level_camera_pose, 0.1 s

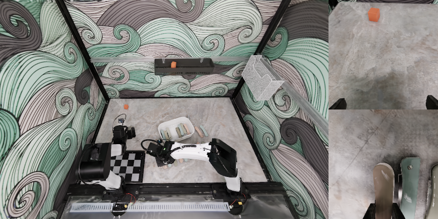R -10 844 292, -8 98 18, 95 2 32, 20. L -278 813 502, -10 52 85, 99 -1 12, 93. Camera 876, -1 76 64, 100 1 0
R497711323492598518595502532020 L431703376490552585599499512093

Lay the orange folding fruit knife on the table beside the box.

R498715323493597522595499532032
